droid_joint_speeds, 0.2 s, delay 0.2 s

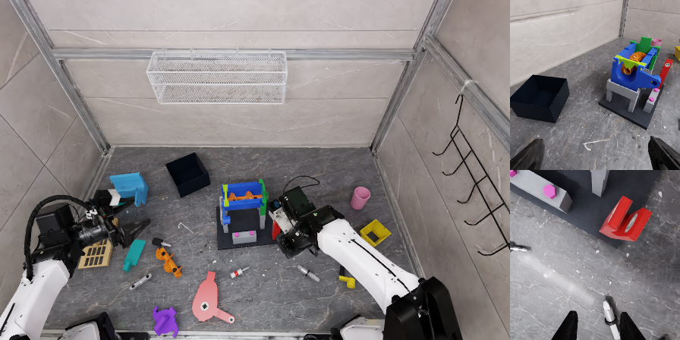R joints 28 76 54 -50 -1 -7, 245 -171 121, 26 16 -95, 57 -82 2, 36. L joints 19 57 31 -8 63 31, 287 247 216, 65 -72 -24, -74 -67 1, 88. Camera -115 -77 873, 65 1 -76, 1 -100 0

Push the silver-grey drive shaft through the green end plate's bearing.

[-0.28, -0.15, -0.23, 0.00, -0.14, -0.48, 0.61, 0.00, 0.00, 0.00, 0.00, 0.00, 0.00, 0.06]
